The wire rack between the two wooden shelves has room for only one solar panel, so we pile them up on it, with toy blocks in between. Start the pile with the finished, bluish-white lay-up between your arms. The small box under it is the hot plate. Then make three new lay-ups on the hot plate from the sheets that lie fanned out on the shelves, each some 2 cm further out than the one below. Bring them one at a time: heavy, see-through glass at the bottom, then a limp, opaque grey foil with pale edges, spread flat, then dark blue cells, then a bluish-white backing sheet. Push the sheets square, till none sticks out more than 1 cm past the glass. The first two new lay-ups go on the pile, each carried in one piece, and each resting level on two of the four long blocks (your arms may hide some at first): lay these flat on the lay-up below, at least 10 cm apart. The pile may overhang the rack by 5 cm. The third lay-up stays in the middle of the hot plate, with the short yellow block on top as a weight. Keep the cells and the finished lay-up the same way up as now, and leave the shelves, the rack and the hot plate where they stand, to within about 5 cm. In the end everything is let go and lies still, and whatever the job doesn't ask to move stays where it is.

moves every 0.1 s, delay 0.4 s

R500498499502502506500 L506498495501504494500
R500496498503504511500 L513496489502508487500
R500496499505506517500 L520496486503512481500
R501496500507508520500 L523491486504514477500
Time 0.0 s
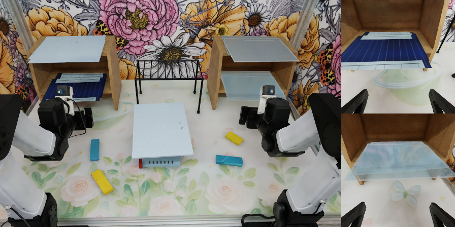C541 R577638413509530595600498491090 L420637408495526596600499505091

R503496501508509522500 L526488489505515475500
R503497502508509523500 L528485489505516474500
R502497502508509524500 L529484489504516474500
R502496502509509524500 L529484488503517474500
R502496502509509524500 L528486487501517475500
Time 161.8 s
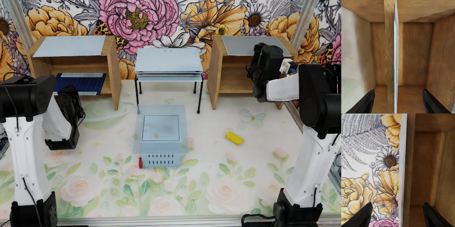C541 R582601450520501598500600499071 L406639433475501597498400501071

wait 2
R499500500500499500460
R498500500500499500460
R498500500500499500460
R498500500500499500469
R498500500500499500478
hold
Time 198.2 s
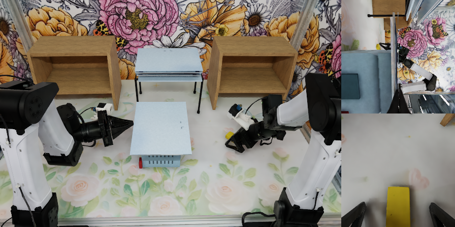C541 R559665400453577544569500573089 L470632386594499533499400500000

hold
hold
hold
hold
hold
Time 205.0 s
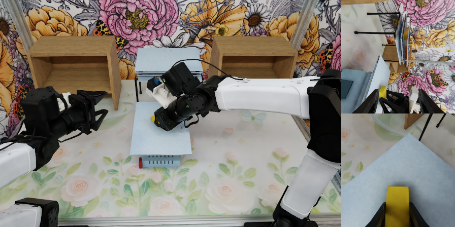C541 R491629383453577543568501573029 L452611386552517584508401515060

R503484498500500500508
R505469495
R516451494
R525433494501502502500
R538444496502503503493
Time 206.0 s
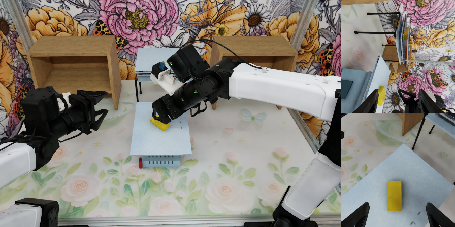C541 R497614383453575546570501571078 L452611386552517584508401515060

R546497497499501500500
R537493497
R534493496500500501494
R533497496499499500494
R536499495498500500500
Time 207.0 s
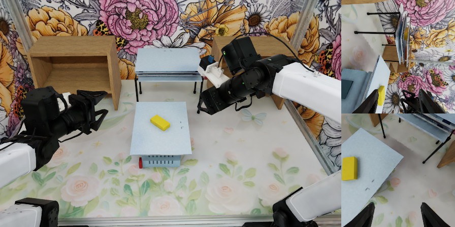C541 R528613388461577551579500561065 L452611386552517584508401515060

R514496494
R512496493
R511496493
R511497493499498501500
R510497493
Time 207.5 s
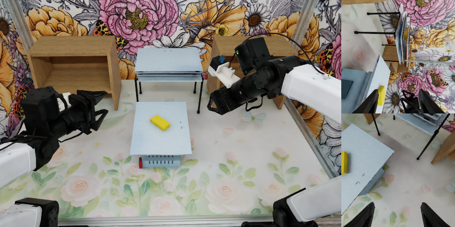C541 R534613388462577551580499560065 L452611386552517584508401515060

R508497493
R505497493
R503496492
R501496492
R501496492
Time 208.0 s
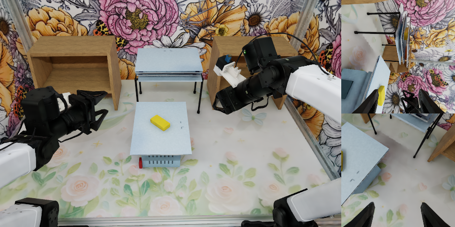C541 R539613389463577552581499559065 L452611386552517584508401515060

R502496493
R502496493
R501497494
R500498495
R500500497
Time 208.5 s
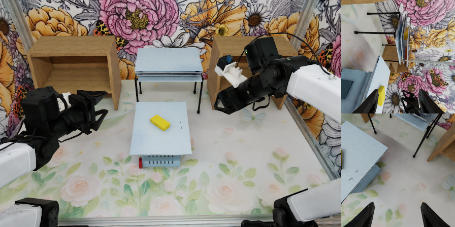C541 R539613389463577551580499559065 L452611386552517584508401515060

R500501499
hold
hold
hold
hold
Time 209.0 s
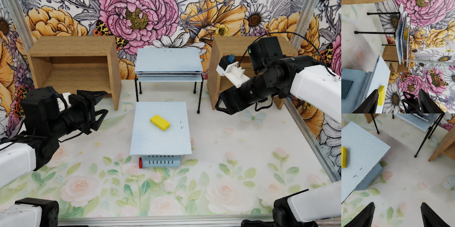C541 R540612387461577550579501561065 L452611386552517584508401515060

hold
hold
hold
hold
hold
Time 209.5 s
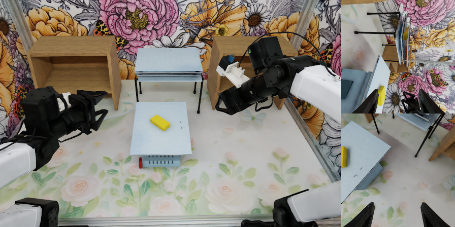C541 R540612387461577550579501561065 L452611386552517584508401515060

hold
hold
hold
hold
hold
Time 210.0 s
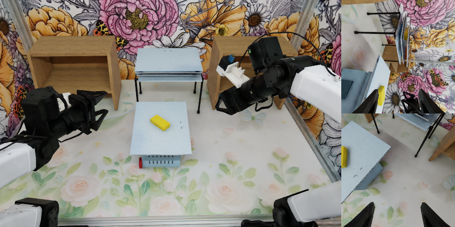C541 R540612387461577550579501561065 L452611386552517584508401515060

done
